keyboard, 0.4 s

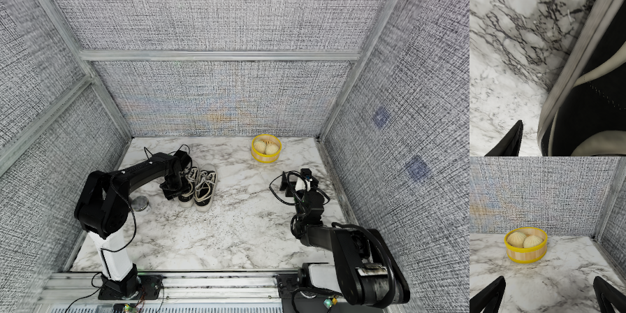R 251 632 426, 2 7 100, 100 -3 -2, 91. L -255 758 391, -8 100 -3, 87 9 48, 47. Camera 800, 0 77 64, 100 0 0

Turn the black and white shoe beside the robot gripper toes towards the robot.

L> x45
